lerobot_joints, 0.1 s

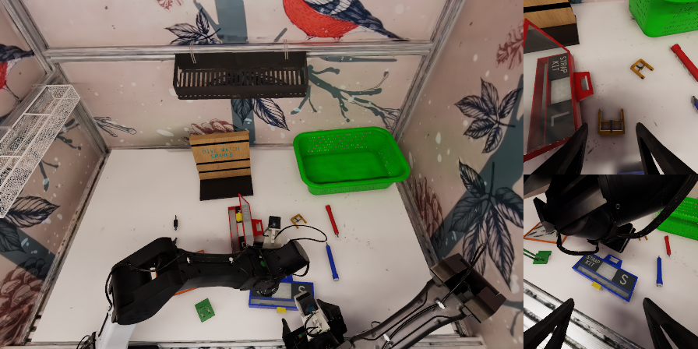R joints 118 59 28 -68 56 96, 78 -151 116, 77 31 -55, 41 -91 7, 88. L joints -68 120 77 -17 -40 -48, 281 -90 54, 73 -10 -68, -14 -99 0, 61. Camera -116 -58 876, 63 0 -77, -2 -100 -1
{"right_j1.pos": 117.5, "right_j2.pos": 59.4, "right_j3.pos": 28.5, "right_j4.pos": -67.9, "right_j5.pos": 56.3, "right_j6.pos": 95.8, "right_grip.pos": 99, "left_j1.pos": -67.6, "left_j2.pos": 120.5, "left_j3.pos": 76.9, "left_j4.pos": -17.0, "left_j5.pos": -39.7, "left_j6.pos": -48.2, "left_grip.pos": 69}

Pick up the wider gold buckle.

{"right_j1.pos": 117.5, "right_j2.pos": 59.4, "right_j3.pos": 28.5, "right_j4.pos": -67.9, "right_j5.pos": 56.2, "right_j6.pos": 95.8, "right_grip.pos": 100, "left_j1.pos": -67.6, "left_j2.pos": 120.5, "left_j3.pos": 76.9, "left_j4.pos": -16.9, "left_j5.pos": -39.9, "left_j6.pos": -48.2, "left_grip.pos": 71}
